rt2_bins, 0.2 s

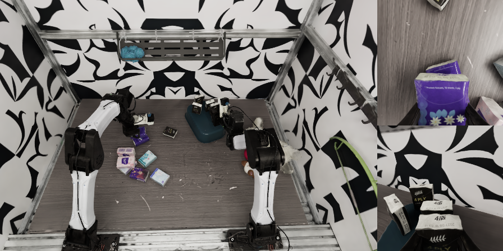R 574 -205 120, 91 39 -11, 39 -92 -1, 34. L 471 183 63, 7 -23 -97, -98 -20 -3, 43. Camera -117 -31 879, 61 -4 -79, -4 -100 2

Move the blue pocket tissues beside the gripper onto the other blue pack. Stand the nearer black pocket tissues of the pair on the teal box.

0 127 129 125 127 128 129 171 127 128 126 128 129 129 148
